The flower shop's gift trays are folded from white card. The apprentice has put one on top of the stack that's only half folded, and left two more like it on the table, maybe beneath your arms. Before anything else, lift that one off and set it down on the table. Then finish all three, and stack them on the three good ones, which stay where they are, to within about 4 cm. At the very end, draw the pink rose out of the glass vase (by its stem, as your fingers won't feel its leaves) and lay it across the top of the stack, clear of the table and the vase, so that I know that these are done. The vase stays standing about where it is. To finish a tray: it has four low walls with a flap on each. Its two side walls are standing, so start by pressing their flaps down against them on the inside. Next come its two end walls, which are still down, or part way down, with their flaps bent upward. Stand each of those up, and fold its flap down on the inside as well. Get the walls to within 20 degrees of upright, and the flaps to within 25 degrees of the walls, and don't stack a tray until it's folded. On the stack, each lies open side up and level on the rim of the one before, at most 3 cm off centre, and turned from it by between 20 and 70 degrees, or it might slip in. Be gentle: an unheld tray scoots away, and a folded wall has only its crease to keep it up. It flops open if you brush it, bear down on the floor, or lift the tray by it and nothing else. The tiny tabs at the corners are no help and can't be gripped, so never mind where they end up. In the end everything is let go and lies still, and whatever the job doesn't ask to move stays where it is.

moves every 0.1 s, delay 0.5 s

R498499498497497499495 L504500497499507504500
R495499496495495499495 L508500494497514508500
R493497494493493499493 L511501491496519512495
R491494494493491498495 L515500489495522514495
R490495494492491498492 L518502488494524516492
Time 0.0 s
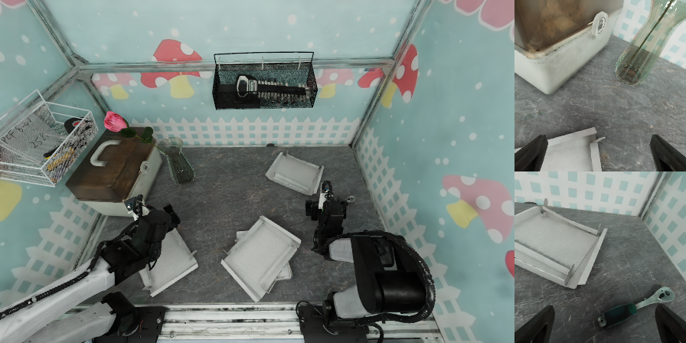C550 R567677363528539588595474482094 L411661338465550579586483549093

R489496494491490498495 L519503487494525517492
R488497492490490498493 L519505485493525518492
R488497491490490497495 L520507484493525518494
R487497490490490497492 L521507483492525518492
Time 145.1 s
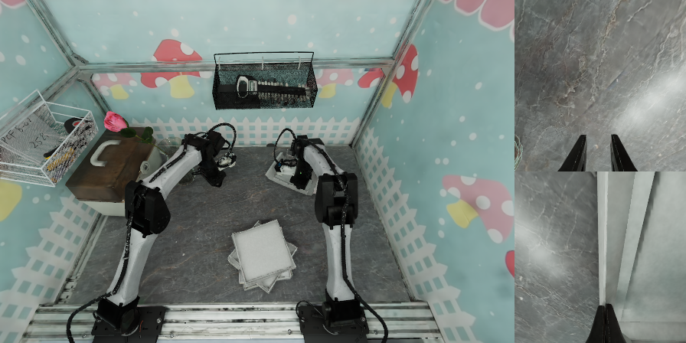C550 R545693386506600506541492591000 L456681384504599512570506429020

R461483482504472504500
R461483483504472504500
R461483483504472504500
R460482484504472504500
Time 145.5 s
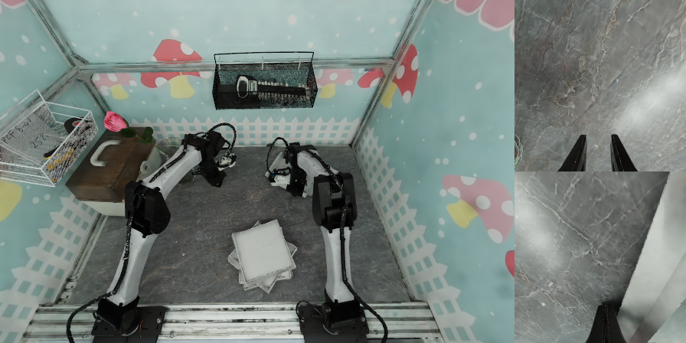C550 R537698377507600501521497598000 L456681384504599512570506429020

R459482484503472504500
R459482485503472504500
R459483485503472504500
R459482486503473504500
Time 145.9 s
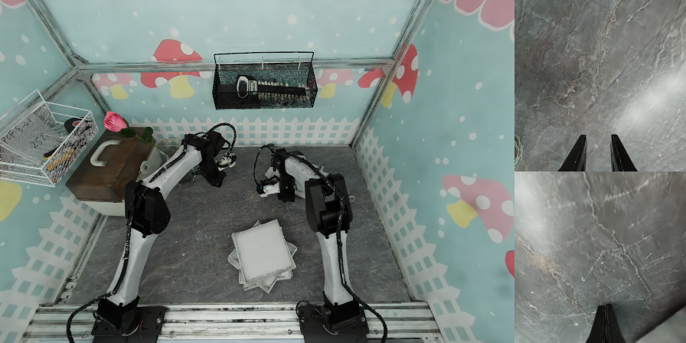C550 R525698372506600503494497600000 L456681384504599512570506429020

R460482487502474504500
R470482492502481504500
R473483495502483504500
R477486495501485503500
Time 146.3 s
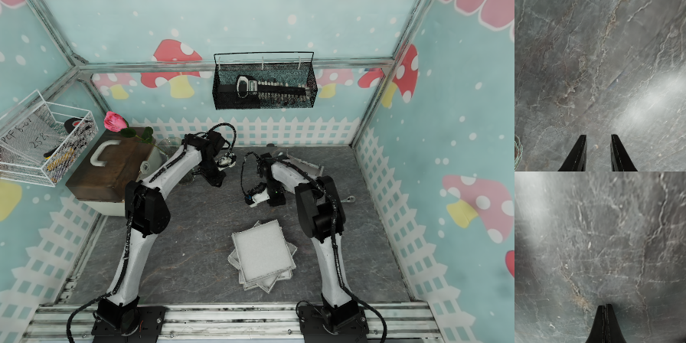C550 R512698367504600504466498594000 L456681384504599512570506429020

R478488493500486503500
R481490492500489502500
R484491492499490502500
R486490493499492502500
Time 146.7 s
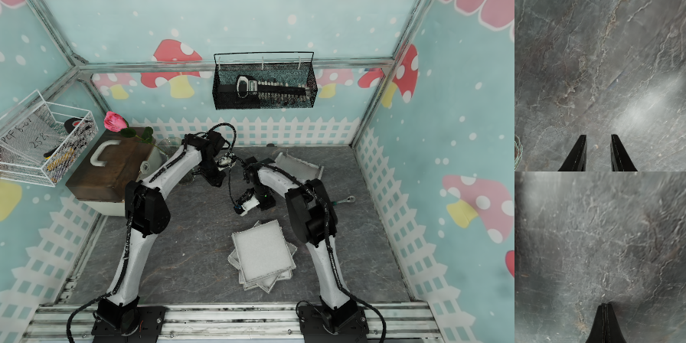C550 R501697364501600506446496584000 L456681384504599512570506429020

R487490495500493502500
R487490494500493502500
R486490493499493502500
R486489494499493502500
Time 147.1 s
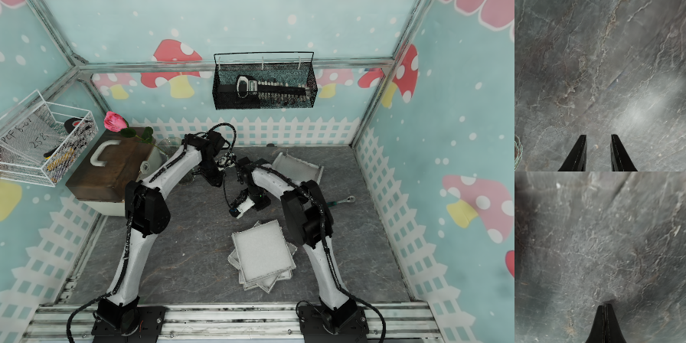C550 R496696363500600507437495577000 L456681384504599512570506429020

R488490495499494502500
R492490495499496502500
R495490495499497502500
R495490495
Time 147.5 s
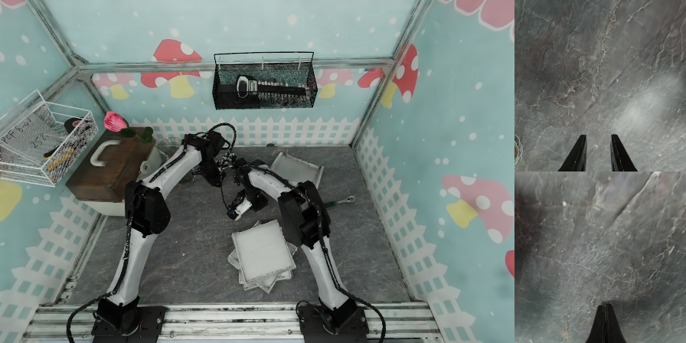C550 R492696362499600507431495573000 L456681384504599512570506429020

R495490495
R495490495
R496490496
R496490498
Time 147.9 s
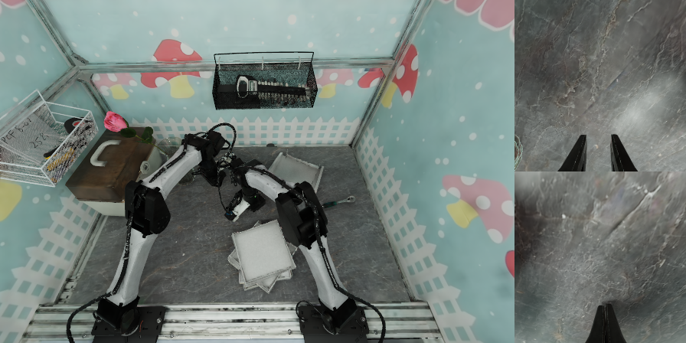C550 R491696362499600506429495570000 L456681384504599512570506429020

R498491500
R499491502
R499493502
R499493502
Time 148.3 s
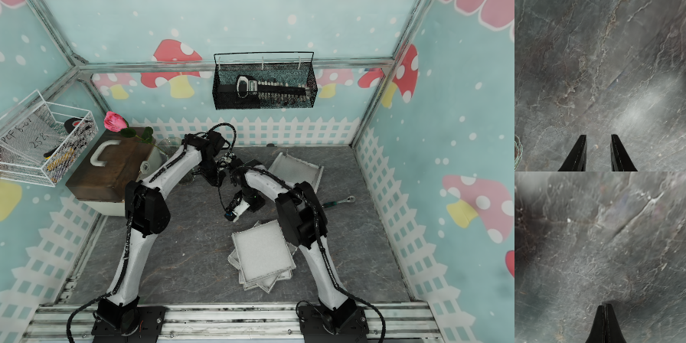C550 R490696361499600505428496570000 L456681384504599512570506429020

R499493502
R500495502
R500498501
hold
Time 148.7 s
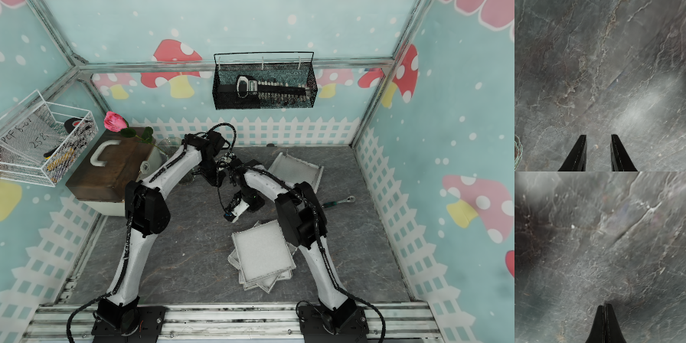C550 R490696360498600504428496569000 L456681384504599512570506429020

hold
hold
hold
hold
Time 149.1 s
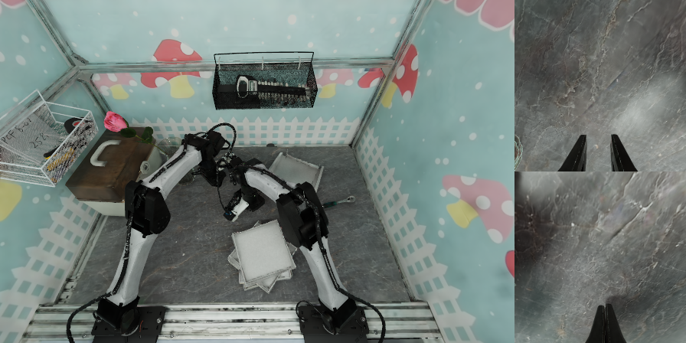C550 R489694361497600506428494569000 L456681384504599512570506429020

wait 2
R500490500500500499509
R500479500500500499509
R508480504500509499509
R518487506500517499500
R530495508499524498500
R537497513499528499500
R543498515499530498500
R545499516498530498500
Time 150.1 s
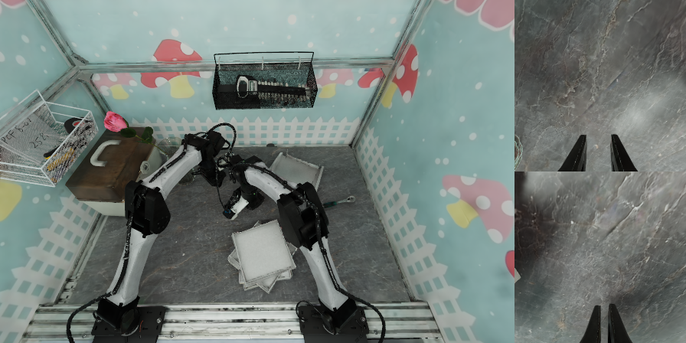C550 R488689362496600507429492570008 L456681384504599512570506429020

R544499515498529499505
R544498516499528499505
R532498512499521499500
R531497512500521499500
